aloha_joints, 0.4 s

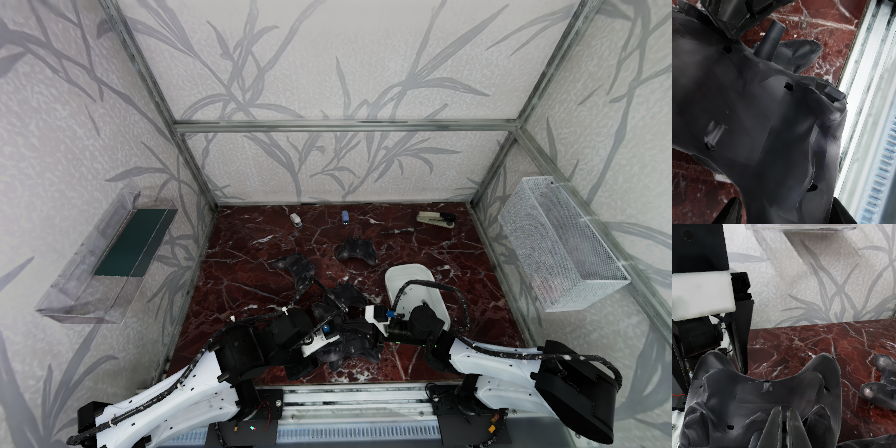R joints 52 71 18 49 -29 -2, 150 24 198, 15 99 -6, 99 -16 -2, 2. L joints -59 48 48 -60 6 7, 91 113 175, 17 -48 -86, -93 -37 3, 51. Camera -82 64 912, 62 -2 -79, -2 -100 0
[-1.027, 0.835, 0.846, -1.051, 0.103, 0.119, 0.55, 0.905, 1.241, 0.310, 0.850, -0.506, -0.028, 0.02]

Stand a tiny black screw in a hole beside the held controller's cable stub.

[-1.026, 0.833, 0.843, -1.036, 0.104, 0.123, 0.11, 0.909, 1.248, 0.335, 0.844, -0.495, -0.025, 0.00]
